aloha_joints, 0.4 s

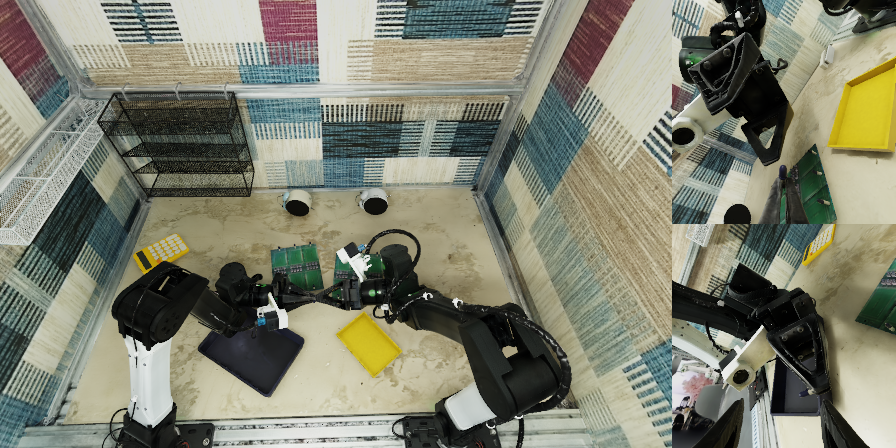R joints 23 86 35 21 -60 31, 261 -43 152, 7 97 -24, 51 -24 -83, 55. L joints -27 119 39 79 69 60, 277 -6 114, -9 -100 0, -52 5 -85, 3. Camera -127 -61 884, 63 -1 -77, -3 -100 -1
[-0.467, 2.075, 0.683, 1.384, 1.197, 1.042, 0.03, 0.399, 1.497, 0.619, 0.365, -1.056, 0.549, 0.59]

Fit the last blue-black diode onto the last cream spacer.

[-0.466, 2.085, 0.687, 1.388, 1.208, 0.660, 0.00, 0.444, 1.423, 0.768, -0.095, -0.904, 0.068, 0.59]
